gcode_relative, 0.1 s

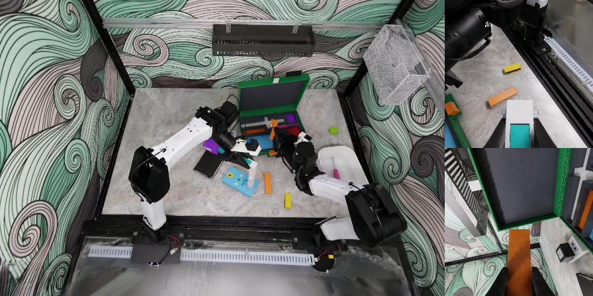R 370 -138 188, 91 39 -12, -18 11 -98, 24. L 217 -26 213, -38 -69 -61, -88 48 0, 24. Camera -159 45 956, 50 3 -86, 3 -100 -1

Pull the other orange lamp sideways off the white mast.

T1 G91 G1 X9.2 Y-3.4 Z6.2 A1.8 B2.0 C2.4 S11.2
T2 G91 G1 X0.0 Y0.0 Z0.0 A0.0 B0.0 C0.0 S10.9
